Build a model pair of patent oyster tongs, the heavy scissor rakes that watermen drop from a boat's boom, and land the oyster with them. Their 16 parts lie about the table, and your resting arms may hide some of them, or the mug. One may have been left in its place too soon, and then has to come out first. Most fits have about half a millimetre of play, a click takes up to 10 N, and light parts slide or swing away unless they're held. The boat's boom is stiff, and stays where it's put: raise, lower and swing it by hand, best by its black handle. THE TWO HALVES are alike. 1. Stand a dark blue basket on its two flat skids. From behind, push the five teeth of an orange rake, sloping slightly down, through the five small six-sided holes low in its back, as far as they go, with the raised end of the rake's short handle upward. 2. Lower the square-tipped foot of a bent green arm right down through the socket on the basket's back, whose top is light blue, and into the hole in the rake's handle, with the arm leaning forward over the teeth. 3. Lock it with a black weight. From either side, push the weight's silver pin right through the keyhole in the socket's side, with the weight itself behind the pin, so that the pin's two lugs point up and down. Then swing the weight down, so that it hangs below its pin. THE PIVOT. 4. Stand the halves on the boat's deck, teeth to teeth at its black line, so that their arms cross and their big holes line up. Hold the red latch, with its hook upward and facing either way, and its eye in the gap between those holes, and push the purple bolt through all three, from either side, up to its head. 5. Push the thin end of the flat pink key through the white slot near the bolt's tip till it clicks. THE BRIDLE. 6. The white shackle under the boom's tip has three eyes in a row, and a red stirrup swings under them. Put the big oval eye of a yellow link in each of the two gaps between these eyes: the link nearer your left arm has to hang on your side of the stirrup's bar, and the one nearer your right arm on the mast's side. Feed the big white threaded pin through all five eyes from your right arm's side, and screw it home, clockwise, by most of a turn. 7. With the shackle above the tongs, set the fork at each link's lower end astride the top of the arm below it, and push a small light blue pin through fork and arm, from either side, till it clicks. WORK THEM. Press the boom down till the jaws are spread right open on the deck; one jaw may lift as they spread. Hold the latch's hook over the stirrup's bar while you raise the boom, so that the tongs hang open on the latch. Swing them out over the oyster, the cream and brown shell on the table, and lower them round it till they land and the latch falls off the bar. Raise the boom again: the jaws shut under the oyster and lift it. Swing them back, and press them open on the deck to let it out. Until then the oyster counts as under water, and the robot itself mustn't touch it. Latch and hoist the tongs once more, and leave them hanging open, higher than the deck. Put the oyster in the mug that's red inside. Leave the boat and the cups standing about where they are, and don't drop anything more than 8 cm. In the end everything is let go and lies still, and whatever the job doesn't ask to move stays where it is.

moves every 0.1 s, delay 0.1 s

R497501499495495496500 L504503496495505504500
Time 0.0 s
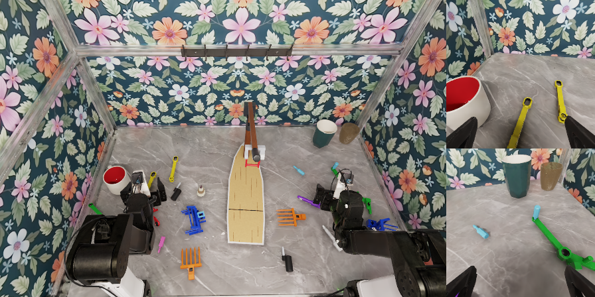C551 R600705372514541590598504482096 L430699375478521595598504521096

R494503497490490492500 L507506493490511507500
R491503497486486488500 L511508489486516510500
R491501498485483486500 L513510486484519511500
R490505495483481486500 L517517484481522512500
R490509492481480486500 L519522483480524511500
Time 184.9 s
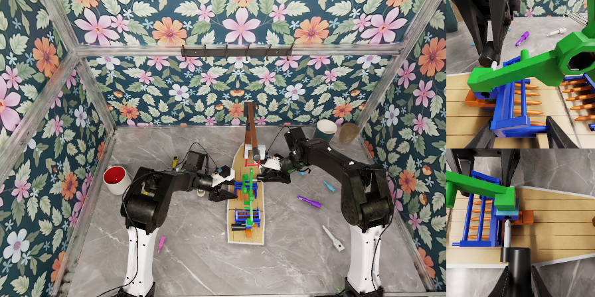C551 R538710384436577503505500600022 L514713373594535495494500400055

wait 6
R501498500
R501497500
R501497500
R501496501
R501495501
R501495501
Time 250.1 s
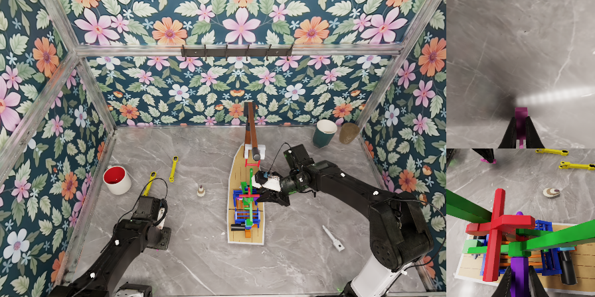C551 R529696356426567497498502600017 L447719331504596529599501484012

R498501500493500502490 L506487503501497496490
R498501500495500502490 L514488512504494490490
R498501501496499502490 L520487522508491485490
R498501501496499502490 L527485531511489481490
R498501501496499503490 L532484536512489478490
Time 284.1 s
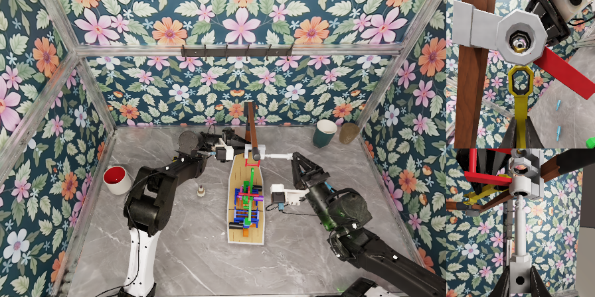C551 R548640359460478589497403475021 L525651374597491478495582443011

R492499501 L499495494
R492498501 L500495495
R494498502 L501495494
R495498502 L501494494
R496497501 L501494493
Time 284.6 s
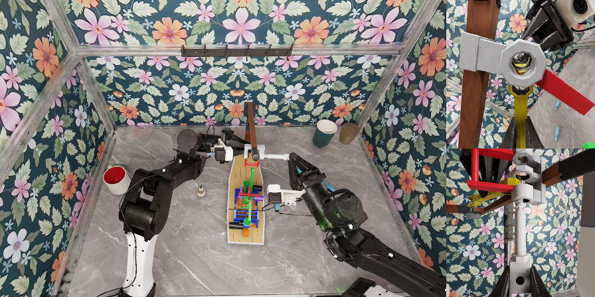C551 R546641359460478589498403475021 L525650372597491479495582442011

R497498501 L501494493
R497498501 L501495494
R497497501 L501494494
R497497501 L501494494
R498497501 L501495494
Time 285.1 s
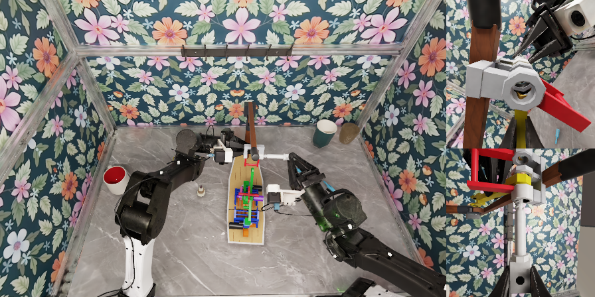C551 R546641359460478589499403475021 L525648370597492478494582443011

R499497501 L502497497
R500498501 L502498499
L503500500
L503500500
L503500500
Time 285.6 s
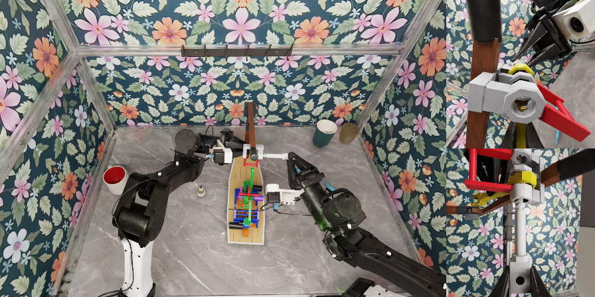C551 R546640359460478589498403475021 L524647368597492479495582443011

L503500500
L503500500
L503500499
L502500500
hold
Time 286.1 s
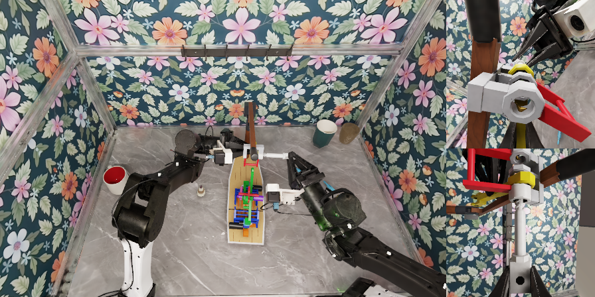C551 R546640359460477589499403475021 L524646369597491480496583444011

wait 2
R496501500
R494500500
R491500501
R489501501
R487502501 L501503498
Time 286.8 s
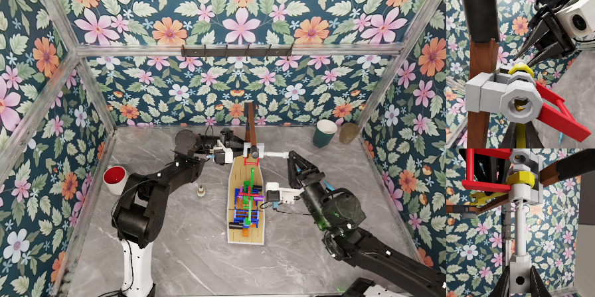C551 R546639360462476589499404474021 L524646369598490481498583444011

R485503499 L501503498
R483504499499498498490 L501504498
R481503499499497498490 L501504498
R482503500499496498490 L502504498
R483502500499496498490 L503504497
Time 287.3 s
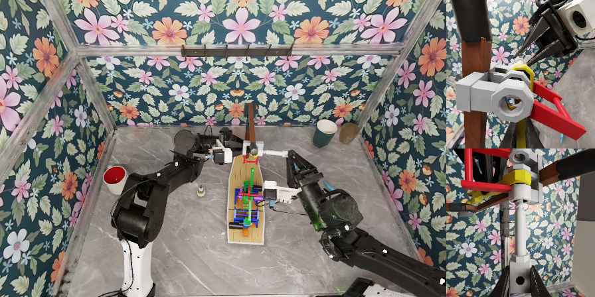C551 R545638359466475591500404473021 L524645369598489482499583445011

R484502500499495497490 L504504497
R484502499499495497490 L504504497
R484503499499494497490 L504504497
R484503499499494497490 L504504497
R484503499499494497490 L504504497
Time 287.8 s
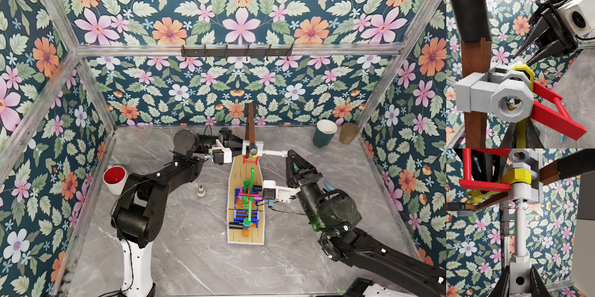C551 R545638360467474591500404473021 L524645369598489482499583445011

R484503499499494497490 L504504497
R484503499499494497490 L504504497
R484503499499494497490 L504504497
R484503499499494497490 L504504497
R484503499499494497490 L504504497
R484503499498494497490 L504504497
R487502499498494497490 L503503498498502501490
R490501499498495497490 L503502498498503501490
R490502499498495497490 L503502498498503501490
R491504500498495497490 L502500500498503501490
R494504501497495497490 L502499501499503501490
R497503501497496497490 L501499502499503501490
R499503500497496497490 L501497503500503501490
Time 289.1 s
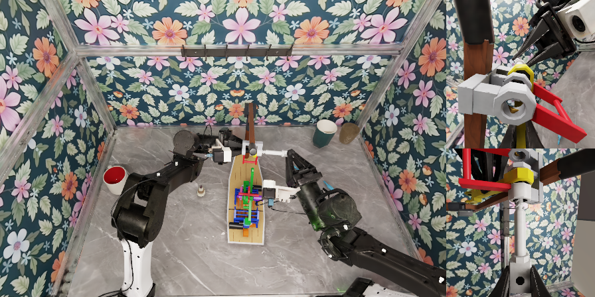C551 R545638360467475591499404473021 L524645369598490480497582443011

R498504500498496498490 L501497503
R498504499498497499490 L500498503
R498504499498497499490 L500502503
R498504499498497499490 L500504503
R498504499498497499490 L500504503
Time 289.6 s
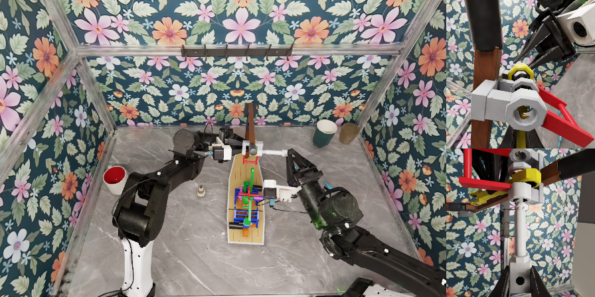C551 R545637360465476591498404474021 L524643369597490479496582442011

R498504499498497499490 L500504503
R497504499498498499490 L500504503
R497504499 L499504503
R498503499 L499505502
R499503499 L498504502
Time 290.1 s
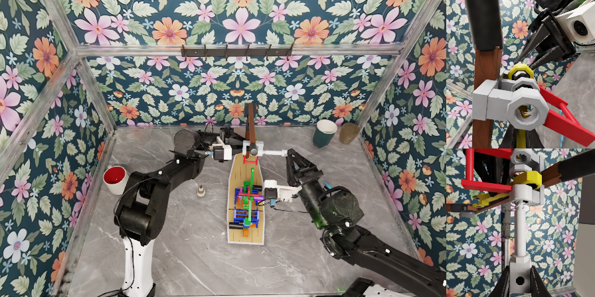C551 R545638360464477590498403475021 L524643369597490478496583444011

R499503499 L498504502
R499503499 L498504501
R499503500 L498503501
R499503500 L498502501
R499503500 L498502501
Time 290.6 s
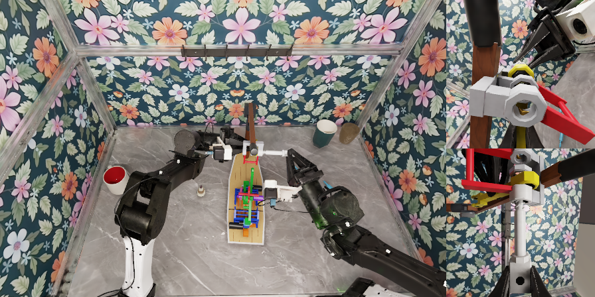C551 R545638360464477590498403475021 L524644369597490478496582443011

R499503500
R499503500
R499503500
R499503500
R496502500 L499500501
R494501500 L499500502500499500490
R491501500 L499500502
R489500501
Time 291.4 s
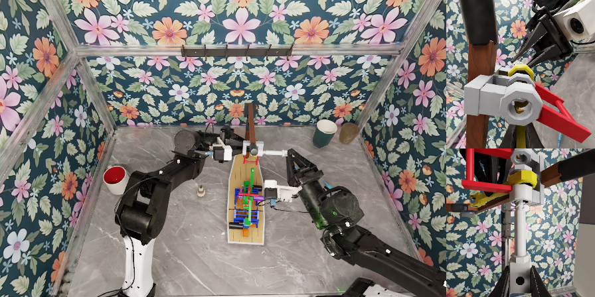C551 R545638360464477590498403475021 L524644369597491477495582443011

R486500501
R486499501
R486499501
R489499501501500499490 L501498501
R491499501 L501498501
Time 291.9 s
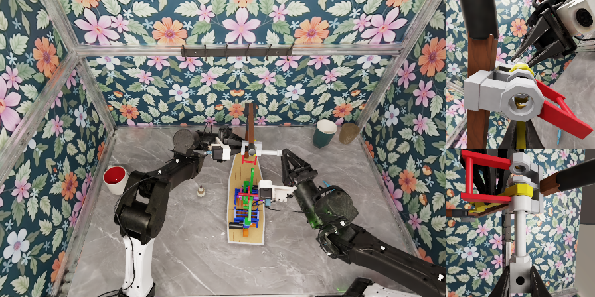C551 R541638360463478590499403475021 L523645370597491478495582443011

R494499501 L501498500
R496499500 L500497500
R497499500 L500497500
R497499500 L500497500
R497499500 L500497500
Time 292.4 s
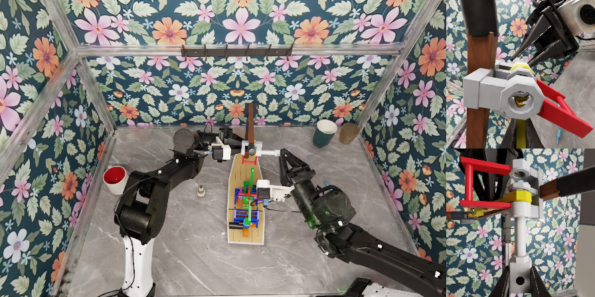C551 R540638360463477590499403475021 L523645370597491478494582443011

R497499500 L500498500
R498499500 L500497500
L500497500
L500498500
L500498500
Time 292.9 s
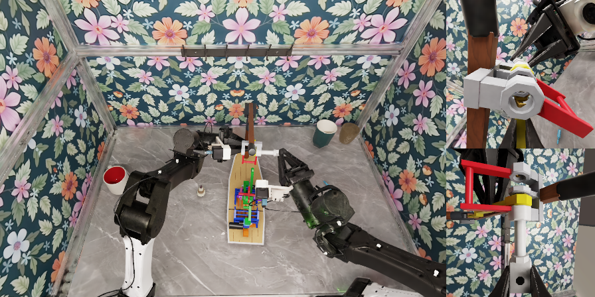C551 R539637360463477590498403474021 L523645370597491478495582443011

hold
hold
R498500500 L500498499
R496500499500501500490 L499498498500501499490
R497500499 L499498498
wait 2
L499501503
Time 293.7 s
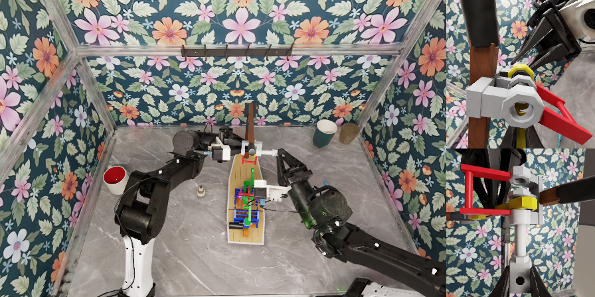C551 R538637360464477590498403475021 L523644369597490477495582443011

L499502503
L500502503
L500501502
L500501502
L500501502
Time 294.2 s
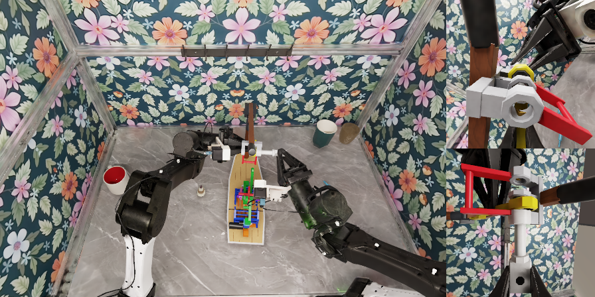C551 R538637360464477590497403474021 L523644369597490477495582444011

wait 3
L500502499494500501490
L499504498489499502490
L499505497483499502490
L498506496479499502490
L498502494485500501514
L497498494491500501512
L498497495495500500510
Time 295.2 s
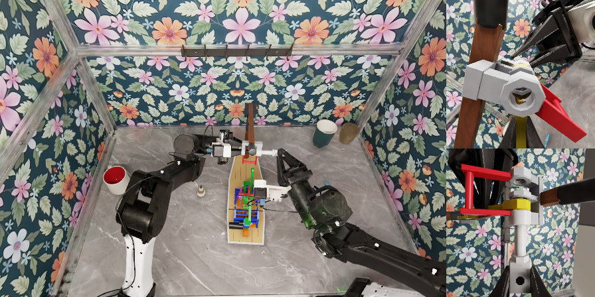C551 R538637360464477590497403474021 L524646370597489480494572431017

L497499493
L498499492
L498500492
L498499492
L497497493
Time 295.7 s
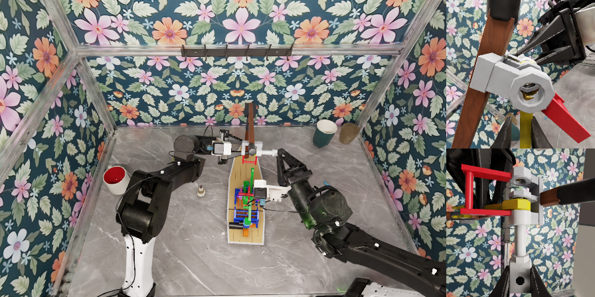C551 R538637360464477590497403474021 L524647370597488481494568427022

L493495495495500501500
L490496497486500502500
L488498499479499503500
L486500503474498503500
L484501506472498503500
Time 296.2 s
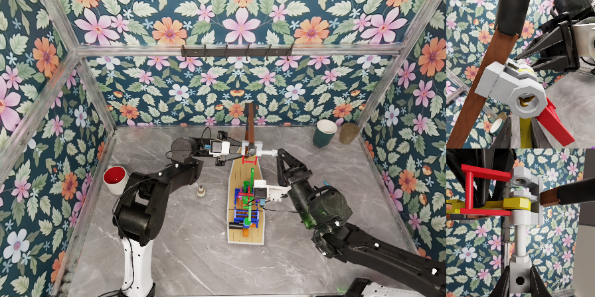C551 R538637360464477590497403474021 L522647368598487482492558419022

L484500507471497503500
L485499507471497503500
L485499506471497503500
L487499506473498503500
L487501507473498503500
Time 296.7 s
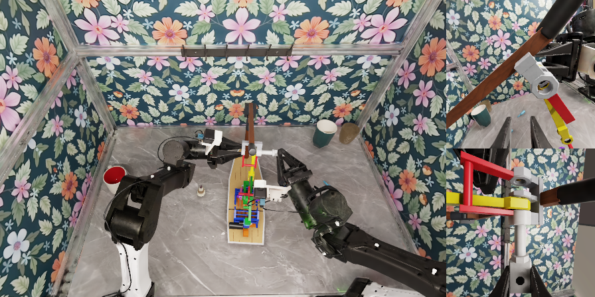C551 R538637360464477590497403474021 L516647369599487489493527404022

L488503508474498502500
L489503507476497502500
L486504508473496502500
L483504510469496503500
L482508518471492501500
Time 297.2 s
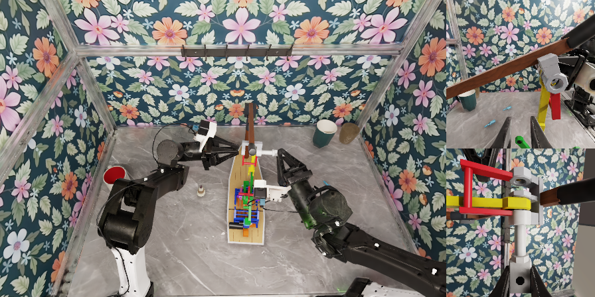C551 R538637360464477590497403474021 L512648370599488495495499400022

L482514525475488500500
L482522532478484500500
L481526535479481500500
L485518527486485501500
L491510517494490501500
